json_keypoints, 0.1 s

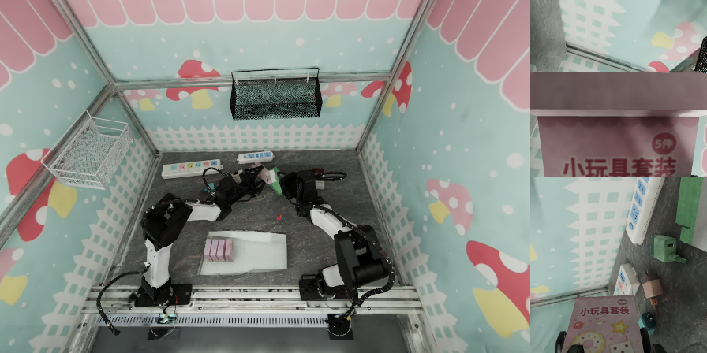R 398 -156 177, 80 48 -36, -31 -18 -93, 36. L 422 -80 167, 63 -77 -1, 26 19 95, 65. Camera -152 -93 922, 60 0 -80, -3 -100 -2
{"right": {"points": [301.9, -213.5, 220.4, 406.8, -151.1, 203.5, 389.3, -161.2, 151.0]}, "left": {"points": [346.5, 13.2, 169.0, 433.3, -71.5, 207.5, 411.7, -87.8, 127.2]}}

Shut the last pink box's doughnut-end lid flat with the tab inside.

{"right": {"points": [310.0, -208.4, 224.1, 413.8, -143.1, 211.4, 398.4, -153.2, 158.3]}, "left": {"points": [346.5, 13.2, 169.0, 432.7, -71.9, 205.4, 412.3, -87.4, 129.3]}}
